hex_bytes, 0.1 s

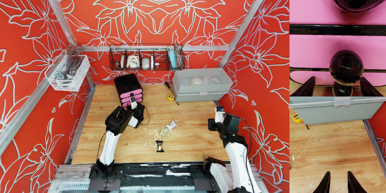R 432 713 387, 8 64 76, 99 -1 -10, 31. L -110 829 614, -37 22 90, 92 -1 38, 72. Camera 874, 0 77 64, 100 1 0

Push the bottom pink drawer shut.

800800800800800800AC98037F77FD800800800371
